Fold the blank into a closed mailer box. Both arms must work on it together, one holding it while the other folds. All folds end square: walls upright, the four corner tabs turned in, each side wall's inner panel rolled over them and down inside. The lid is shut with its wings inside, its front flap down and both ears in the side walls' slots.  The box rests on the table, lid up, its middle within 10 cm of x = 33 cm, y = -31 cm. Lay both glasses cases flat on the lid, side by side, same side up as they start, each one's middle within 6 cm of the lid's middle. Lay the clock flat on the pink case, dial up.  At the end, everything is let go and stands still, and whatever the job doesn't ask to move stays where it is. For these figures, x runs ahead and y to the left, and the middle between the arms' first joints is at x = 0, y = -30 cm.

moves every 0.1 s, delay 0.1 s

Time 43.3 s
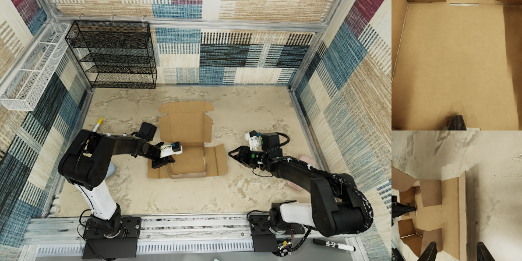C556 R547711356432562540567575497040 L484721355564576507510501400000

R490499491503490515500 L499504498
R486480499511491510500 L499504498
R489484497509493507500 L499504497
R492488496507494505500 L499504498
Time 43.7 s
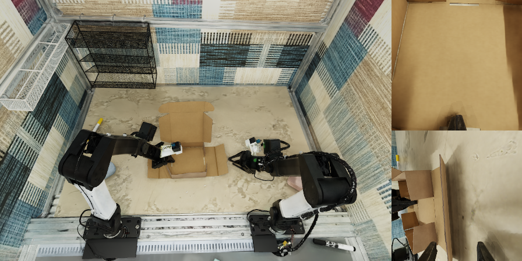C556 R547716354424556534558582494040 L484721355564576507510501400000

R492490494505494505500 L499504498
R494492494504495504500 L499504498
R495495495503496503500 L499504498
R497498497 L499503498
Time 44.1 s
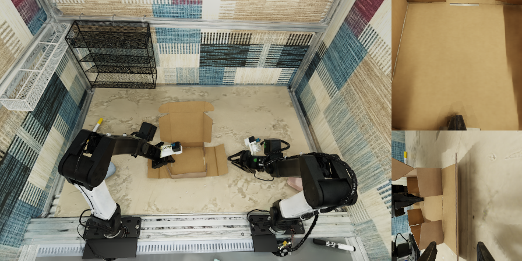C556 R546714354421551534555584500040 L484721355564576507510501400000

R499500498 L499504498
R500501500 L499504498
L499504498
L499503498
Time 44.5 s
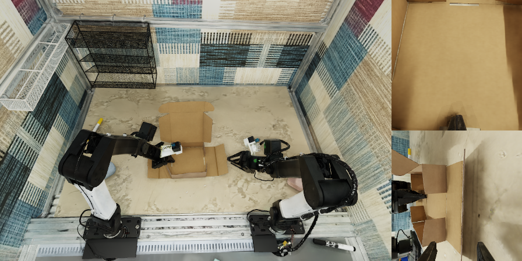C556 R545713353420550533553585503040 L484721355564576507510501400000

L499503498
R501481514518499496500 L499504498
R501461528537498492500 L499504498
R493446538553496490500 L499504497
R485442542560496488500 L499504498
R471454539558494489500 L499503498
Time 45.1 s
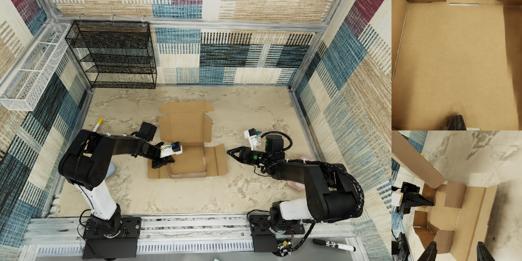C556 R543702359420540544556576533040 L484721355564576507510501400000

R462460538556493489500 L499504498
R464474538545495491500 L499504497
R470477542538499493500 L499504498
R476479542528504496500 L499504498
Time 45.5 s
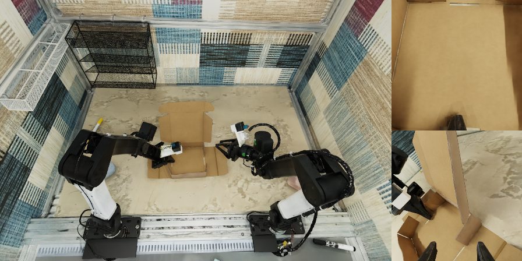C556 R530696366416528548555547569040 L484721355564576507510501400000

R478485538518506498500 L499503498
R480490531511506499500 L499504498
R481495528507505499500 L499504498
R487495518505503500500 L499504498
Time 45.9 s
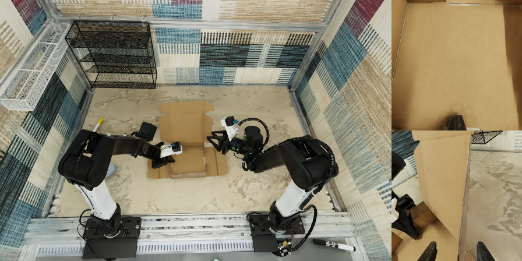C556 R522694374417522551555533576040 L484721355564576507510501400000

R492494510504500502500 L499504498
R498493508503498503470 L499504498
R500494508502496504470 L499504498
R502497512501496504485 L499503498
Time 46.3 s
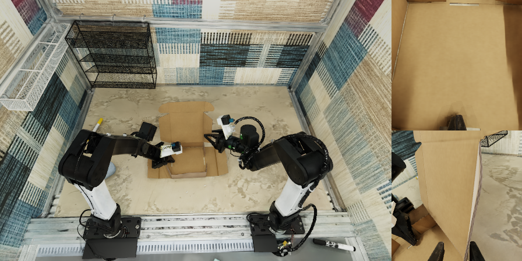C556 R519694375415520549553532578018 L484721355564576507510501400000

R504498514501497504500 L499504498
R500496507500494504490 L499503498
R496493498500492505490 L499504497
R494492495497486507500 L499504497
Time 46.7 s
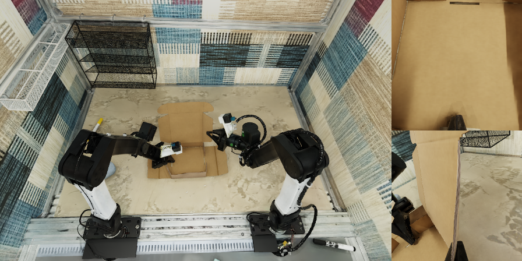C556 R520695377413519546550533580002 L484721355565576507510501400000

R493492497496481509500 L498504497
R495492500494477512500 L498504497
R496491501493475513500 L499504497
R496490503493475514499 L498504497
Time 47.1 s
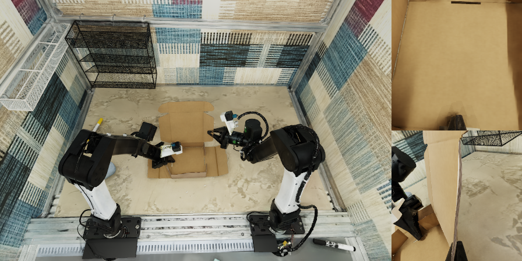C556 R521695379407515534537538585001 L484721355565576507510501400000

R496489505494476513499 L498504497
R497493508495481511499 L499504498
R497497511497485509499 L499504497
R496496508499490506499 L499504497
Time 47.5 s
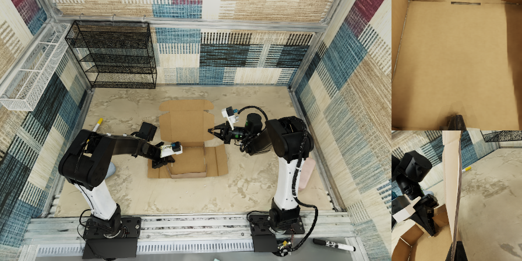C556 R522696382401505513514548586001 L484721355565576507510501400000

R496495506500495504499 L498504497
R497494503 L498504497
R497494504 L499504497
R497495504 L498504497
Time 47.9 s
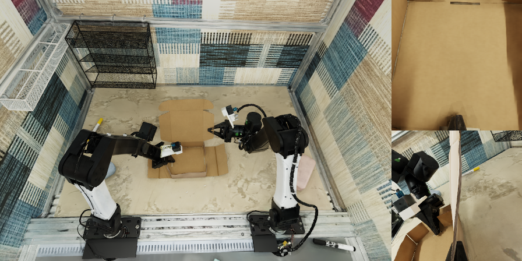C556 R521696382400502507507549587001 L484721355565576507510501400000

R497495505 L498504497
R497496505 L498504497
R498496505 L498504497
R498497503 L498504497
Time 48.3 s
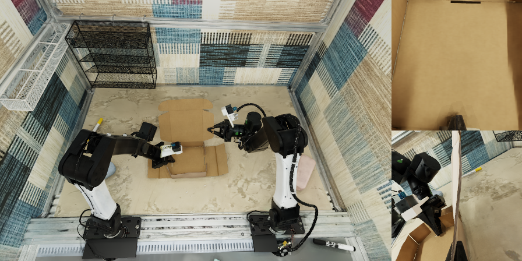C556 R521696382400501506505550587001 L484721355565576507510501400000

R499498503 L498504497
R499499503 L498504497
R500500503 L498504497
R500500503 L498504497
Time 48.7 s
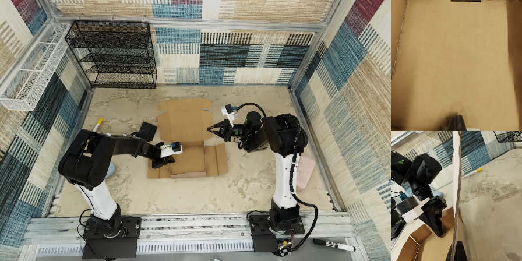C556 R521695382400501505505550587001 L485721355565576507510501400000

R500500503 L498504497
R500500503 L498504497
R500500503 L498504497
R500500503 L498504497
R500500502 L498504497
R500500502 L498504497
R500500502 L498504497
R500500502 L498504497
R500500502 L498504497
L498504497
L498504497
L498504497
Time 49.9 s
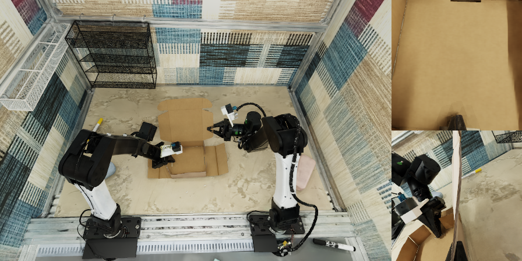C556 R521695383400501506506550587001 L485721355565576507510501400000

L498504497
L498504497
R500502500500500500529 L498504497
R500504500500500500529 L498504497
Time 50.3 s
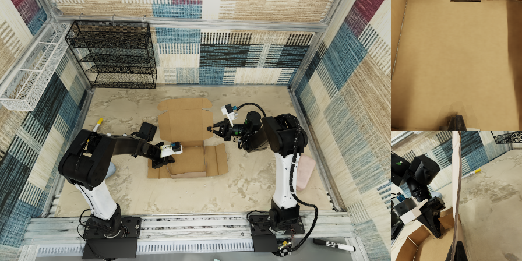C556 R520695383400501507507549587006 L485721355565576507510501400000

R501504497501498500519 L498504497
R504506492499497500500 L498504497
R521514491493501498511 L498504497
R538522491488506497511 L498504497
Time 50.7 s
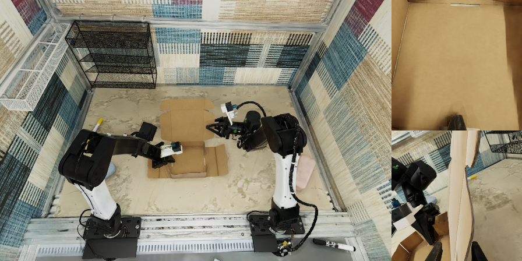C556 R520693386401499511509544589032 L485721355565576507510501400000

R547535481474510493506 L498504497
R550539474464513491500 L498504497
R544531457456514491500 L498504497
R541527444452516491500 L498504497
